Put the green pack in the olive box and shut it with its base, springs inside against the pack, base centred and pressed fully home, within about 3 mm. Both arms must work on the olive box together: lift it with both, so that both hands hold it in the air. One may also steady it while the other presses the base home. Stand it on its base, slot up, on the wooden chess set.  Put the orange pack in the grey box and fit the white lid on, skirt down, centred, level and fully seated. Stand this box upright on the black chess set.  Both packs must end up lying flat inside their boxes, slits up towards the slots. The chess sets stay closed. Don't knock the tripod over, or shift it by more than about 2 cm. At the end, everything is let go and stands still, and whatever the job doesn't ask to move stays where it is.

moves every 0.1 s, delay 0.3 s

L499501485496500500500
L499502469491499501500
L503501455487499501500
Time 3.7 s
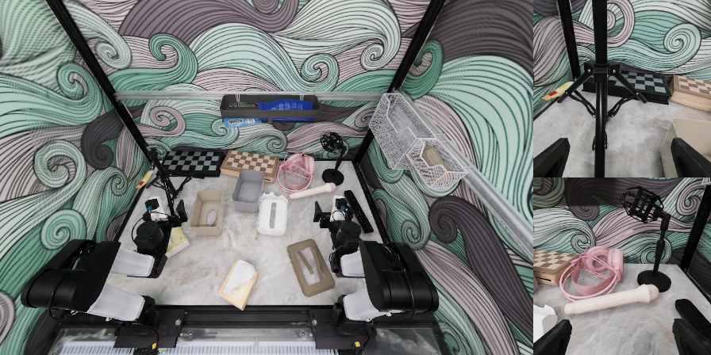C550 R567669356500514599600499500093 L408671356490508599599491510093

L507505450484500502500
L523522449475503504500
L535541447466505506500
L545551449461507508500
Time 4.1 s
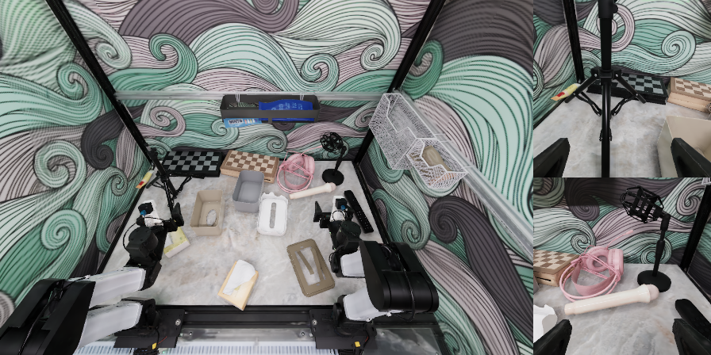C550 R567669356500514599600499500093 L410661345491505599599491509093

L544543450462506509500
L542537450465506510500
L539529449468505509500
L538527450470505509500
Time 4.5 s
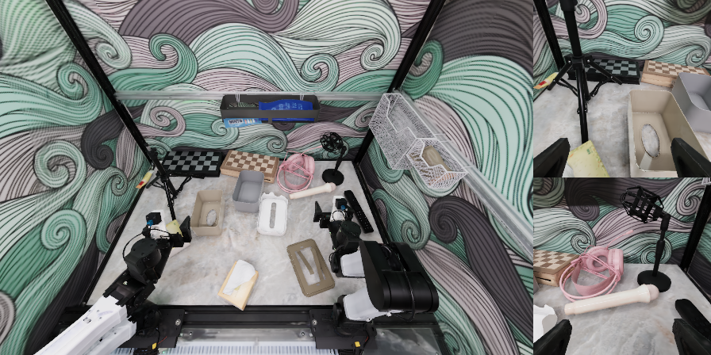C550 R567669356500514599600499500093 L429665331508527596600494493093

L539524451471505509500
L540521452472506509500
L542517452473506508500
L544516451473508507500
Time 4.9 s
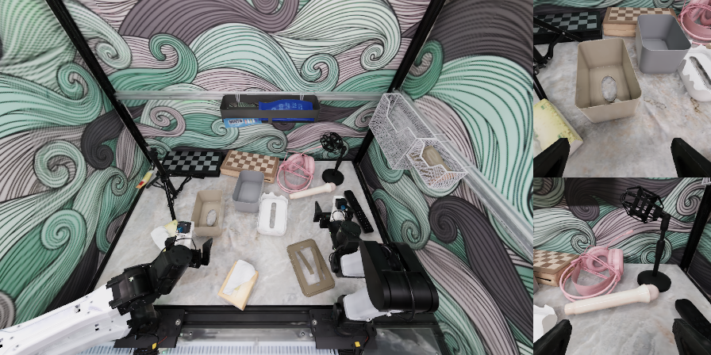C550 R567669356500514599600499500093 L450671316521556580597498476093

L547515450473509506500
L543514454475509506500
L540512458477509506500
L527509468482506505500
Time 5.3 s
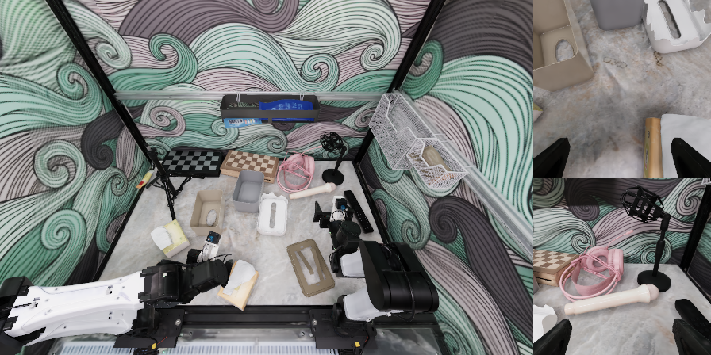C550 R567669356500514599600499500093 L468676302524576560593499464093

L518506476487505505500
L505504485492502504500
L498502491495501504500
L495501495497500504500
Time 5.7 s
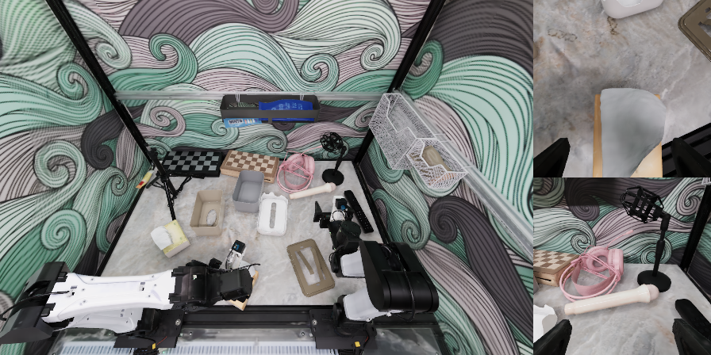C550 R567669356500514599600499500093 L481679292527586543590494456093

L495500496498500503500
L495500497499499503500
L495500497499499503500
L496500498
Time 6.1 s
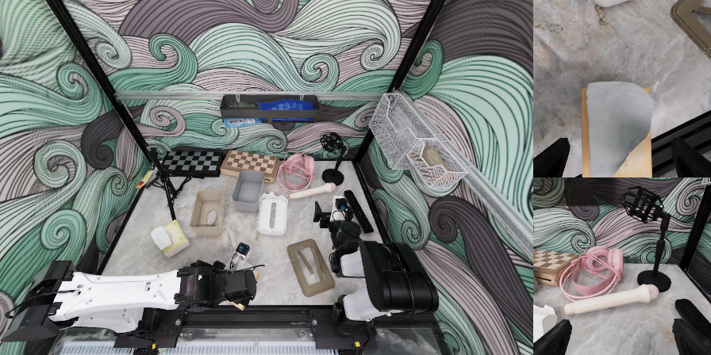C550 R567669356500514599600499500093 L482680291527588540589493455093

L497500499
L498501499
hold
hold
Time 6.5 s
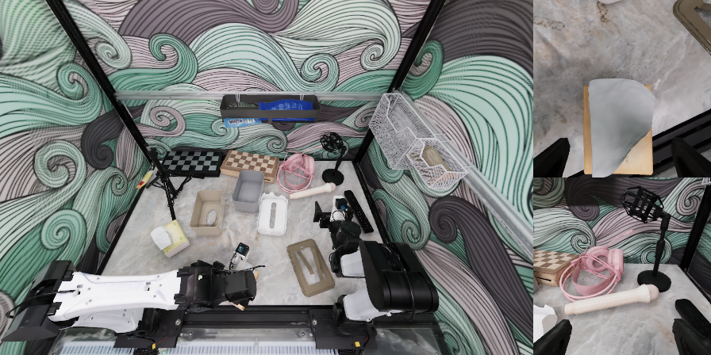C550 R567669356500514599600499500093 L481680290525589539590494456093

hold
hold
hold
L502513500500500498500
